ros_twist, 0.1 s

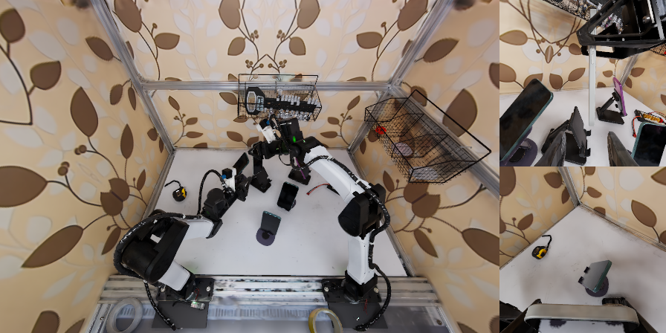R 475 42 267, 42 75 -51, 73 -62 -30, 70. L 375 88 194, 83 -56 0, -54 -79 29, 36. Camera -58 64 798, 64 1 -77, 1 -100 0

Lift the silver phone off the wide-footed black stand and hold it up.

right_twist: {linear: {x: 0.000, y: 0.000, z: 0.000}, angular: {x: 0.00, y: 0.00, z: 0.00}}
right_gripper: {position: 0.056}
left_twist: {linear: {x: 0.059, y: -0.038, z: 0.002}, angular: {x: 0.00, y: 0.00, z: 0.00}}
left_gripper: {position: 0.036}
